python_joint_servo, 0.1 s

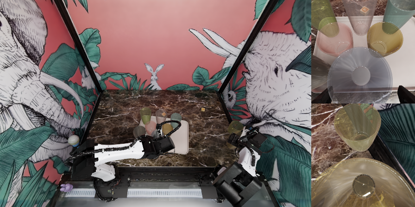R joints -49 56 29 -23 -15 -14, 209 -479 100, 58 -31 -75, -49 -87 -2, 80. L joints -72 80 55 -40 -37 -53, 192 42 140, 66 -12 -74, -18 -98 0, 89. Camera -127 64 882, 63 -1 -77, 0 -100 1
right.servo_j([-0.858, 0.976, 0.509, -0.407, -0.257, -0.253])
right.gripper.move(0.080)
left.servo_j([-1.252, 1.403, 0.964, -0.702, -0.653, -0.927])
left.gripper.move(0.089)

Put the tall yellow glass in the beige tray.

right.servo_j([-0.839, 0.987, 0.506, -0.377, -0.226, -0.233])
right.gripper.move(0.073)
left.servo_j([-1.326, 1.301, 0.998, -0.876, -0.657, -0.955])
left.gripper.move(0.091)
